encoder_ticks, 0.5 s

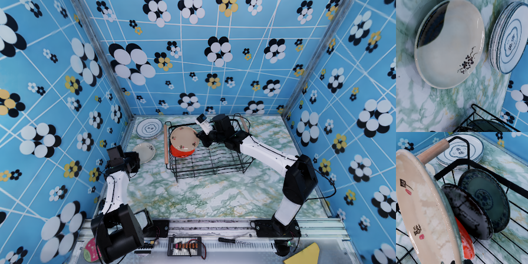R joints 40 101 84 -16 -13 -3, 378 60 233, 48 70 -53, 79 -61 -9, 5. L joints 25 64 39 -22 17 -76, 306 387 134, 71 -1 -70, 70 7 71, 36. Camera -134 56 882, 64 1 -77, 0 -100 -1
2505,3200,3008,1863,1903,2012,5,2333,2778,2494,1803,2247,1182,36

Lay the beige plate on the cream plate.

2478,3228,3165,1677,1890,2495,0,2267,2818,2843,1444,2394,1345,36
